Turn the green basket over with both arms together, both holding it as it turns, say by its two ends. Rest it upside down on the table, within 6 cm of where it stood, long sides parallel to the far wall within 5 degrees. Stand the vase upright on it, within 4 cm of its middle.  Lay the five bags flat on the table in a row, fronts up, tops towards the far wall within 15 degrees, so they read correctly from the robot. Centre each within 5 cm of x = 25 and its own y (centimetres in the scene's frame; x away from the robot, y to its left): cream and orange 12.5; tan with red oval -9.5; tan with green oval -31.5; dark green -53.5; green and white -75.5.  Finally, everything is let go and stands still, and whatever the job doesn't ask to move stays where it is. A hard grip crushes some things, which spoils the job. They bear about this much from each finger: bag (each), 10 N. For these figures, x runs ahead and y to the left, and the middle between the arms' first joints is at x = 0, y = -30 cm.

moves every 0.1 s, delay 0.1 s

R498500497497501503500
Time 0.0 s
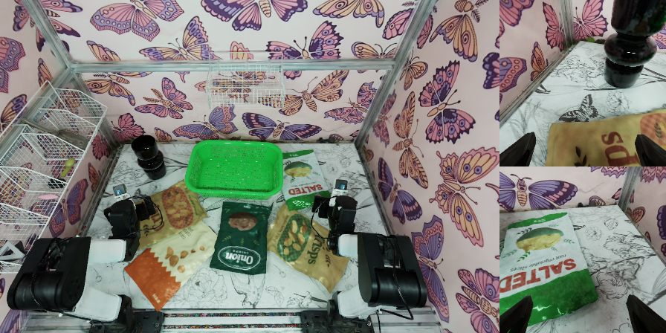C552 R576700376514541590599500485094 L395699372464539585592503538093

R495501494494503506500
R489500486487507514494
R483497481482510521494
R480497474475515526491
R479506466469518530494
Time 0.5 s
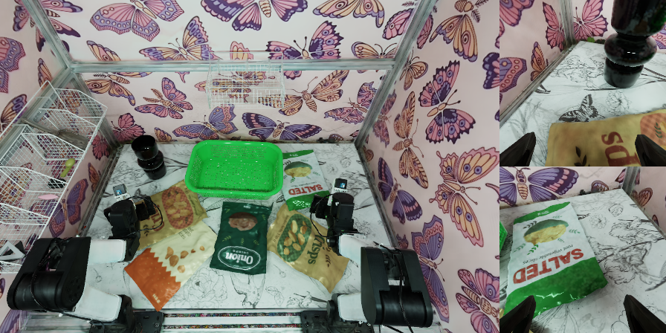C552 R571698373511552584597511480087 L395699372464539585592503538093

R478516457463521530492
R478521451460523529494
R476519448459526526491
R476515448459528523494
R475515446458531518492
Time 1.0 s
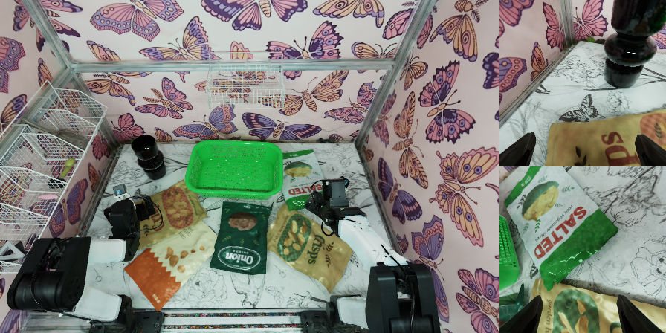C552 R562698363505582557582529451074 L395699372464539585592503538093

R476513444458533515494
R479513446460532511484
R483513450463531508487
R488517458470526505493
R490520465476520504500
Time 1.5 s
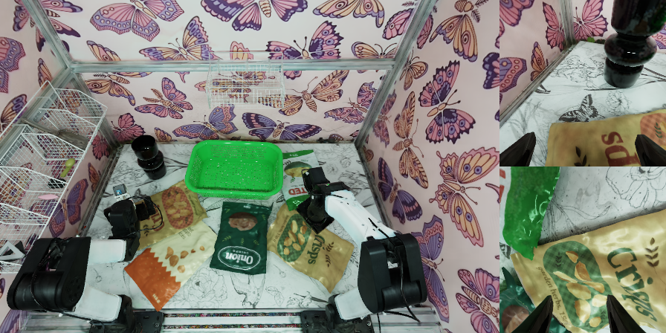C552 R552702349501599516556513418055 L395699372464539585592503538093

R494517475484513502500
R497514483490508501500
R499509487493504500500
R500507488494502500500
R500505490495501500500
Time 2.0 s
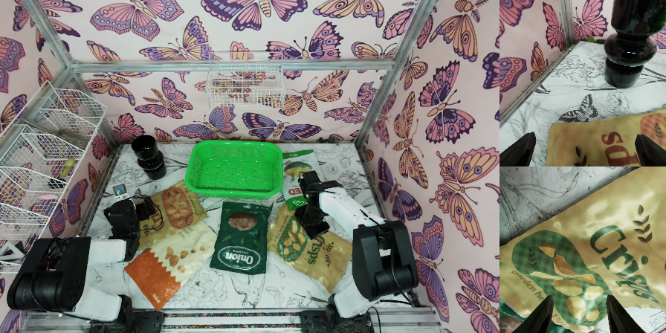C552 R550707345499600503544503410054 L395699372464539585592503538093

R500504490495501500500
R500504490495501499500
R500504490495501499500
R501503491496501499500
R501502492496500499500
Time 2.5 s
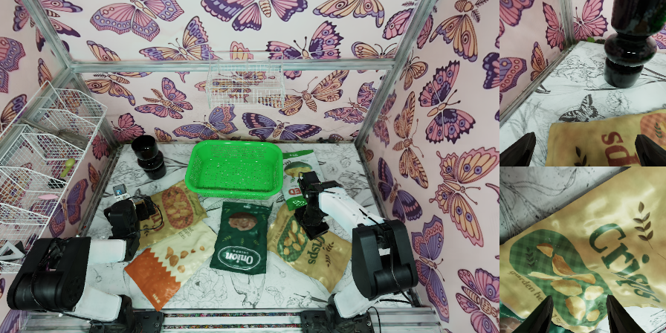C552 R549708344499600502543502410054 L395699372464539585592503538093

R501501494
R500500496
hold
hold
hold
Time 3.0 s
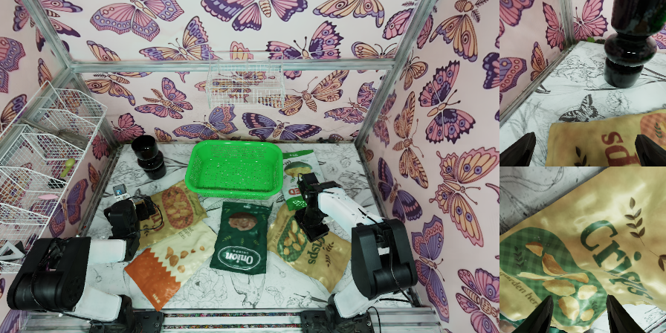C552 R550708342500600498543499410054 L395699372464539585592503538093

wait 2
R504505501
R508510501501499500500
R511515501501498500500
R513516504502497500500
R510511507502497500500
R506506508503498501500
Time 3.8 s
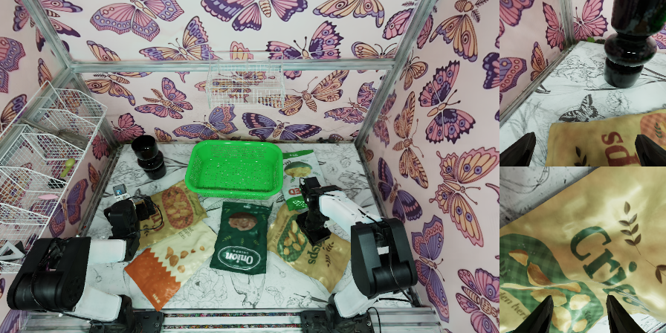C552 R552713340500600496544497410054 L395699372464539585592503538093

R503507508503498501500
R503510506
R503514505
R503515505
R502511506
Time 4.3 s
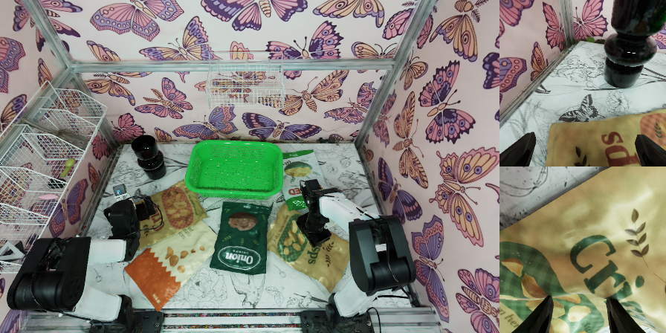C552 R552716340500600497546497411054 L395699372464539585592503538093

R502509507
R502508507
R502508506
R503509505
R502509505
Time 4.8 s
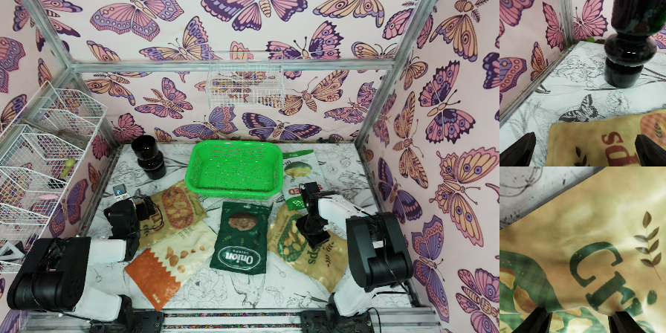C552 R552719341500600497546498411054 L395699372464539585592503538093

R502509505
R502506505
R502504506
R503502505
R503502504
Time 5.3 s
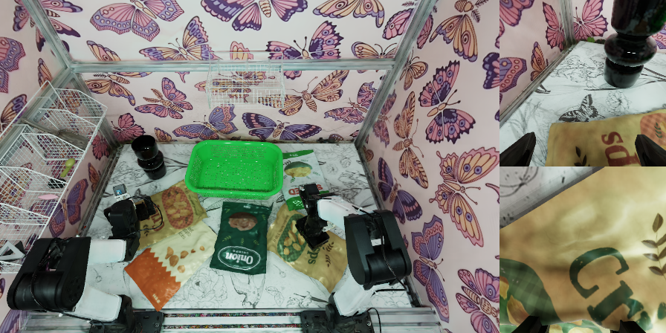C552 R552721341500600498546498411054 L395699372464539585592503538093

R503501504
R503501504
R502501503
R501501502
hold
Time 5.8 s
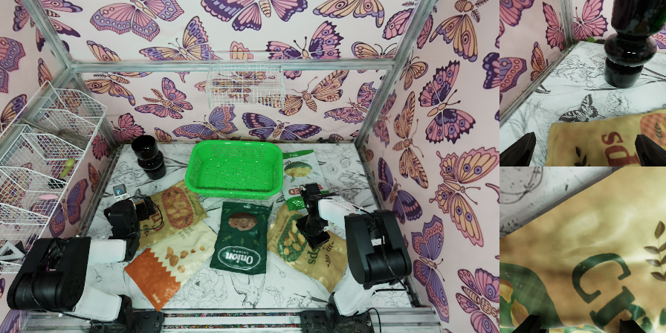C552 R553721342499600499546499411054 L395699372464539585592503538093

hold
hold
hold
R500500499500500500488
R500500500500500499488
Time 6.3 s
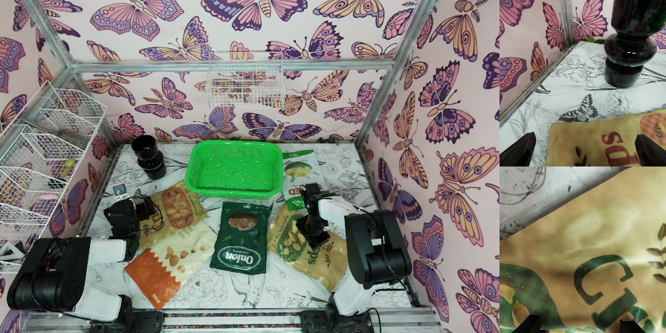C552 R553722342499600499546500411052 L395699372464539585592503538093

R500500500500500499494
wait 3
R505498497
R510497494
R520494488
R528492483
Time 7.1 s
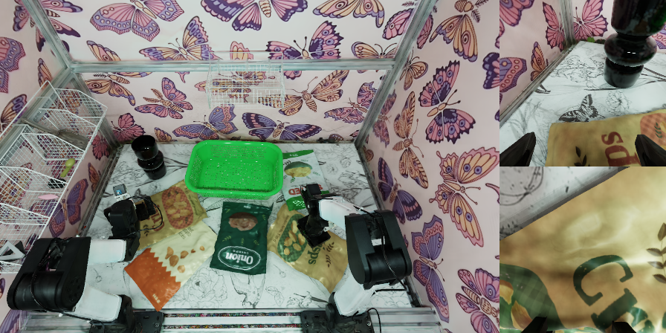C552 R554722341499600499546500411044 L395699372464539585592503538093

R524491485
R519484488
R516479489
R513471491
R508466493
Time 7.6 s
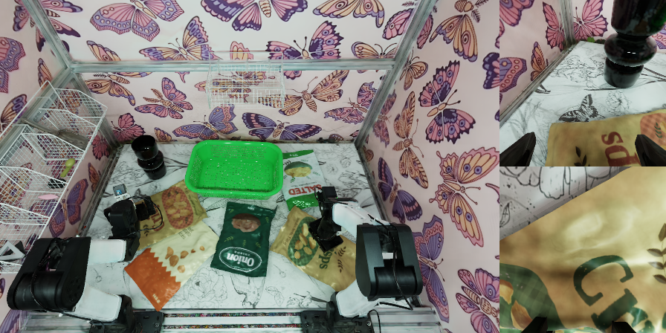C552 R562718337499600499544500410044 L395699372464539585592503538093

R503473497
R502481500
R502489499
R502491499
R502491502
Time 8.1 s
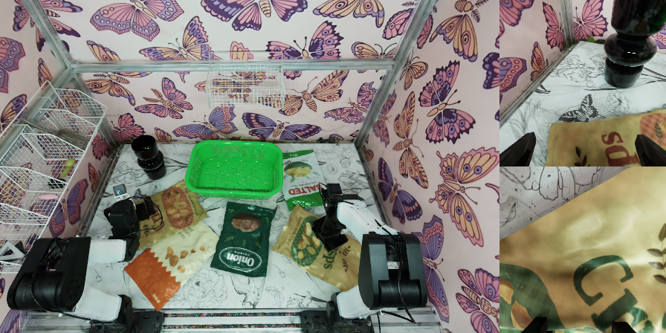C552 R563712334499600497546498411044 L395699372464539585592503538093

R502492503
R502494504
R502497502
R501500501
hold
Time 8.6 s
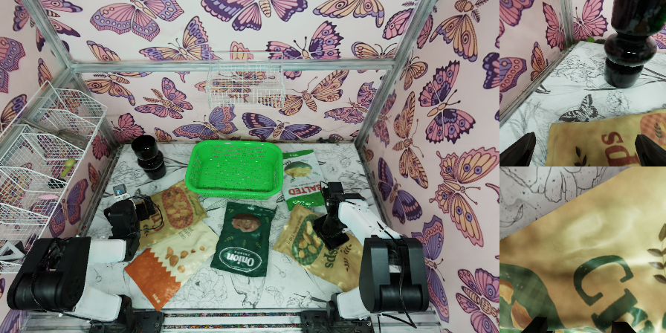C552 R564710335500600499546499411044 L395699372464539585592503538093

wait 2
R504500502500491500500
R507500502500482500500
R513499503500468501500
R516500503500457500500
R518500504499449500500
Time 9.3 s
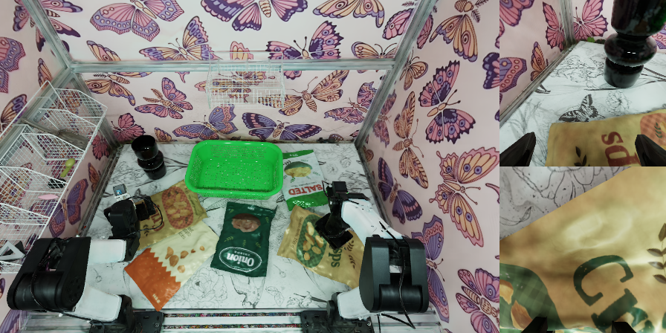C552 R567710336500600500560500420044 L395699372464539585592503538093

R517500503499445500500
R518501504498442500500
R518502503498441501500
R517503503497441501500
R516503502498441501500
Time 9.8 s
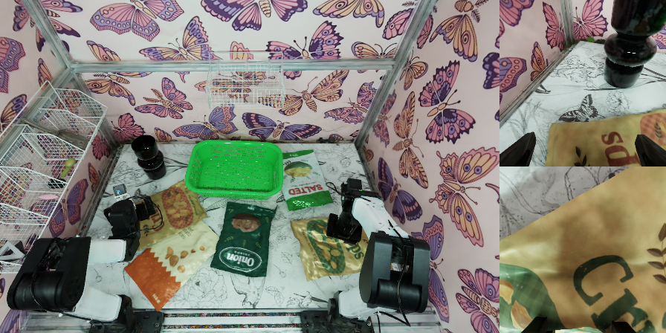C552 R576708338501600501596500471044 L395699372464539585592503538093

R516503501498440501500
R516503500498440501500
R517503498498440501500
R518503496498440502500
R519504492498441502500
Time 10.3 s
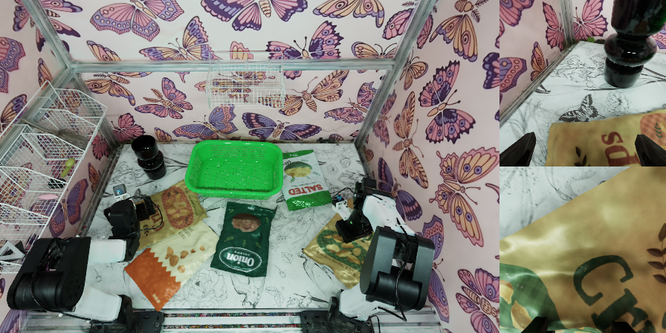C552 R585708338502600501592498538044 L395699372464539585592503538093

R519504490497441502500
R514514490497449502500
R509523492498457503500
R502535495498471503500
R497543495498482503500
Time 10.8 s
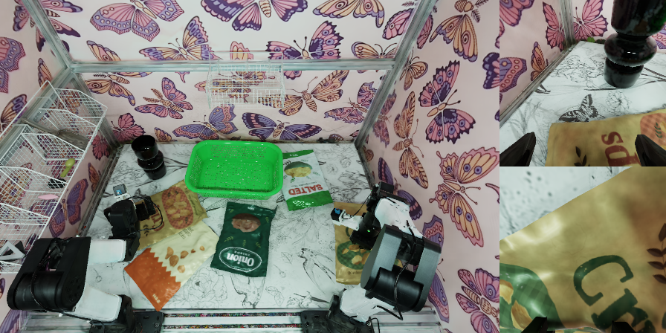C552 R593710336503600500556498583044 L395699372464539585592503538093

R495537498499490503500
R496528501500495502500
R497517503501497502500
R496512500500498502500
R494511497499499503507
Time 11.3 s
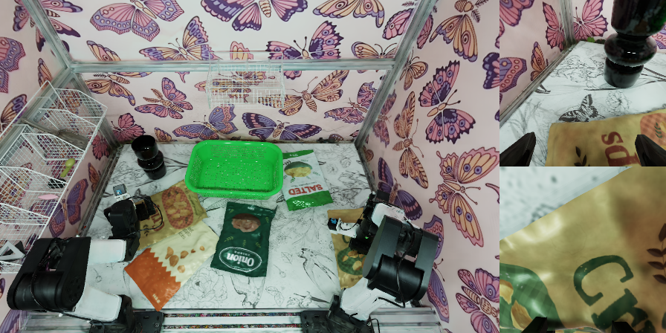C552 R594719336503600500546499589044 L395699372464539585592503538093

R493510495498499504507
R493510494498499504500
R492510493498500504500
R493509494498500504500
R494506497499500503500
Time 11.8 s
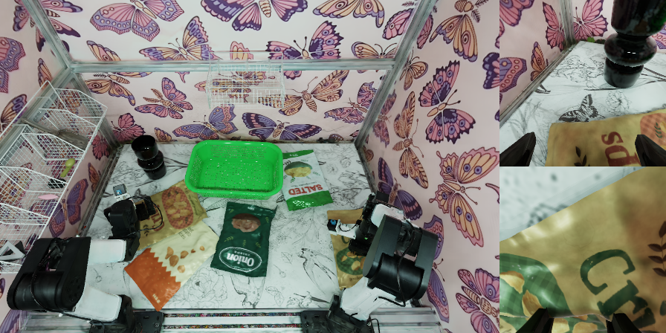C552 R593720335502600500545499589050 L395699372464539585592503538093

R495504497499500503500
R497501499
R498499501
hold
hold
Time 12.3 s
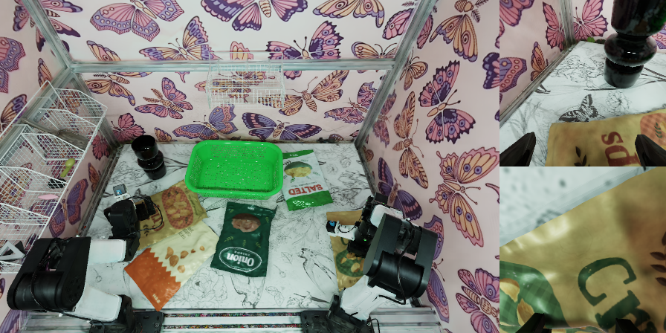C552 R592721335500600499545501589050 L395699372464539585592503538093

hold
hold
R500495500 L506500497496502499500
R500491500 L512501494491505497500
R500479500 L527501486480510494490
R501468502 L542500481471516491490
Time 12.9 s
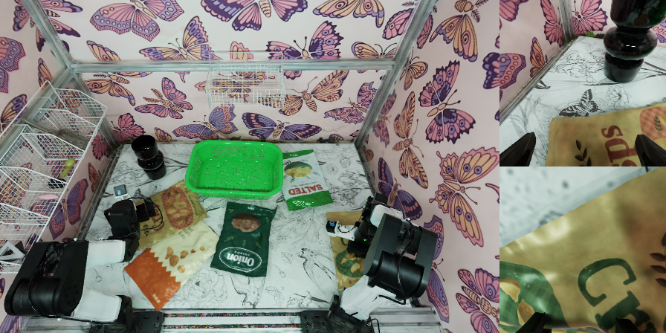C552 R592721334499600498545502589050 L396699370466543583593505536091

R500449505503503499500 L554506472460519489485
R497437506505506500500 L557519461451520489490
R486442508511520502500 L555533452445518491477
R475452510516532504500 L552538445444516492482
R468462511519541508500 L538545449452511495491
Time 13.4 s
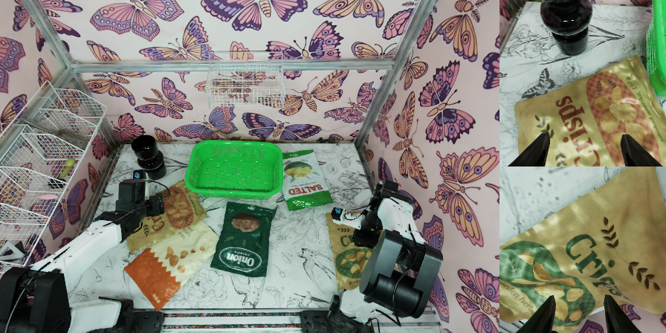C552 R591701338501599510557491582050 L420695366494578562600502507057

R465467516521546510500 L524545455462507497500
R467469518522548515500 L510538465476503498500
R468469522524549518500 L503527478486501499500
R471467526526548521505 L501514489494500499500
R472466528527546523505 L500511491495499500500
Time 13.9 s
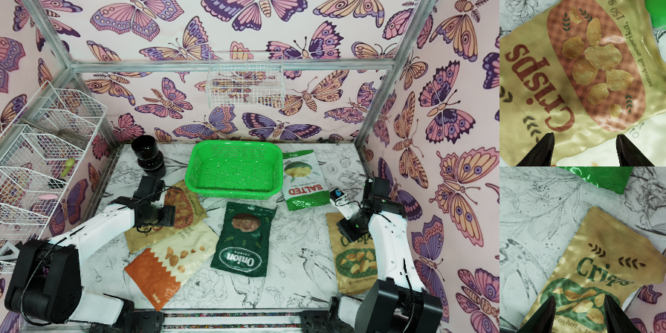C552 R578691341499595532588486544051 L426706357500593537600500499057

R479471526523538520500 L499509492496499500500
R486476523519530516500 L499507493496499500500
R494483518513520511500 L498507494496499500500
R498487515510513506500 L499507494496499500500
R500489512508508502500 L499506494497499500500
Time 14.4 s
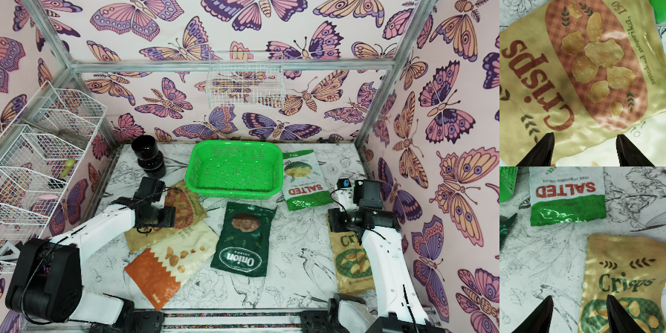C552 R571684345498587550600499507054 L426707356500593536600500499057

R500490511507504501500 L499505494
R501490510507503499500 L499503495
R502490510507502499500 L500501497
R502491508506501498500
R502494506504501498500
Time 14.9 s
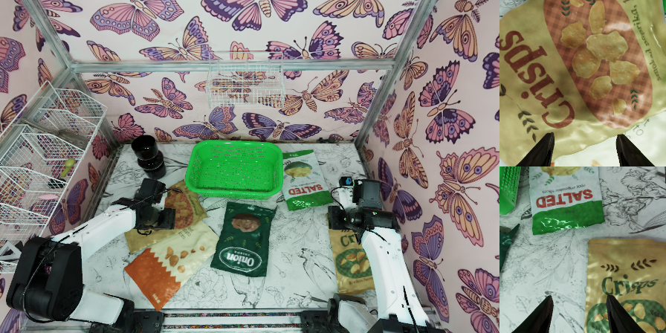C552 R571683347498585553600501502054 L426709354500594534600500500057

R502497503
R501499501
hold
hold
hold
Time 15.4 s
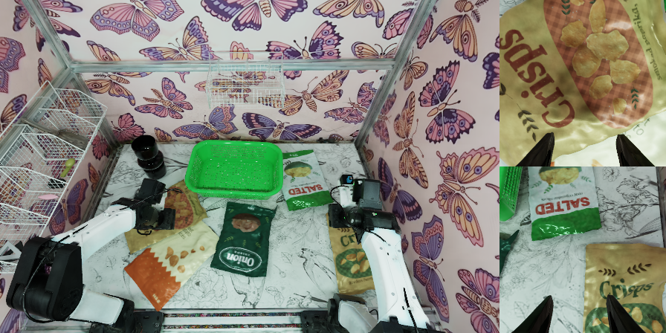C552 R571682348500583555600500501054 L426709354500594534600500500057

L498504503
L497509505
L497513507
L496516509
L496516511
L496515512502502500500
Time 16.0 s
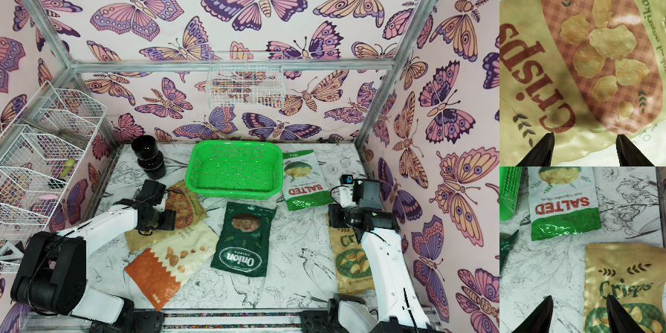C552 R571682348500583555600500501054 L425713355499595532600500501057

L497514512502502500500
L498513512502502500500
L499509510503502500500
L499508509
L499507508
